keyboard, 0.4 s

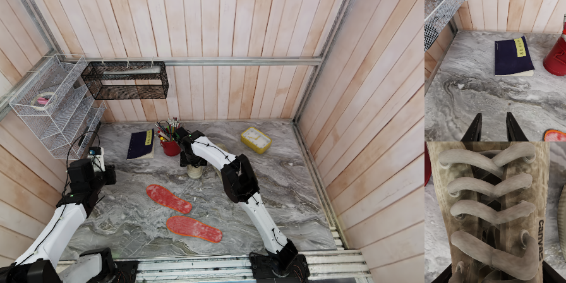R -81 836 566, 0 96 27, 100 -1 3, 75. L -412 710 461, -9 52 85, 99 0 11, 30. Camera 869, 0 76 64, 100 0 0

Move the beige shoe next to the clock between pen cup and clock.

R> r8 s4 z17
